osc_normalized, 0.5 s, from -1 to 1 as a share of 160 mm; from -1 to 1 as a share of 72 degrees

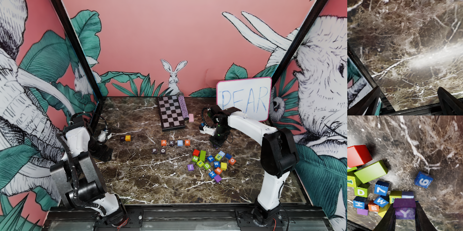R 327 -157 76, 0 0 -100, 78 -63 0, 29. L 248 424 100, 8 -3 -100, -34 -94 0, 92. Camera -123 87 863, 64 -2 -77, -1 -100 2

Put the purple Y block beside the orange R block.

[0.263, 0.413, -0.157, 0.001, -0.003, -0.477, 0.61, 0.000, 0.000, 0.000, 0.000, 0.000, 0.000, -1.00]
